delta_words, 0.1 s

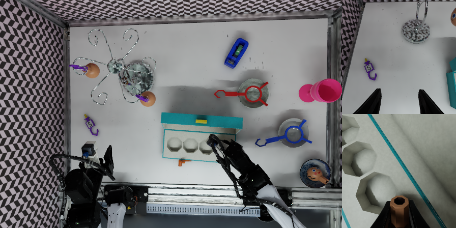R 88 1007 -143, -49 80 35, 57 0 82, 22. L -330 850 -145, -1 71 71, 100 0 0, 48. Camera 1071, -10 99 -2, 100 10 0

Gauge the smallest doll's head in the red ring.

R right 2 down 4 near 4 tipnear 1 close 7 L right 0 open 1
